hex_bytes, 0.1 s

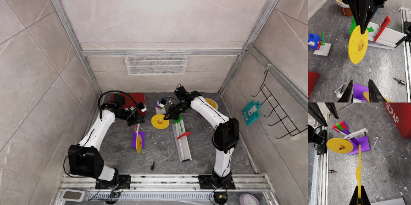R 71 695 446, -70 70 -15, 17 37 92, 3. L -76 664 416, 77 63 13, 24 -9 -97, 24. Camera 901, 0 77 64, 100 0 0

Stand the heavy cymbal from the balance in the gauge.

7EC8157D07927BD8C5FFF800800800800800800BD2
